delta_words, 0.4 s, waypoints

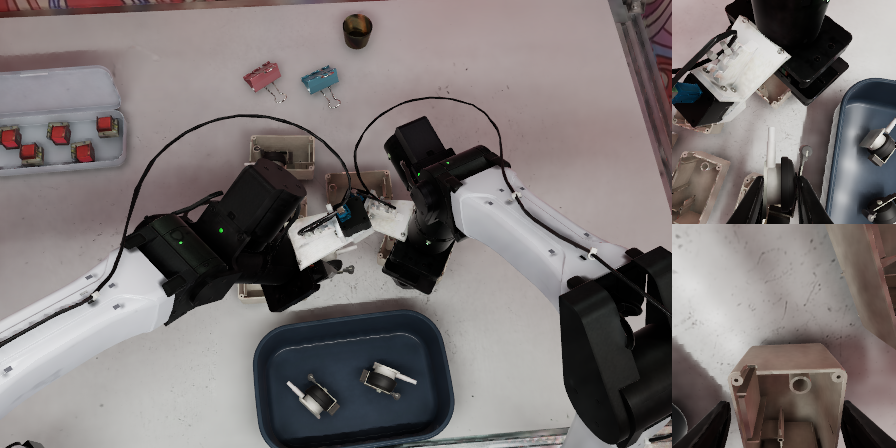R 127 843 298, -7 100 2, 41 1 91, 77. L 1 747 253, 57 79 22, 35 0 -94, 21. Camera 878, 2 93 38, 100 -2 0

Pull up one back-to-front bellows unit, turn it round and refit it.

R right 1 up 2 away 1 tipaway 0 open 1 L tipaway 0 close 10
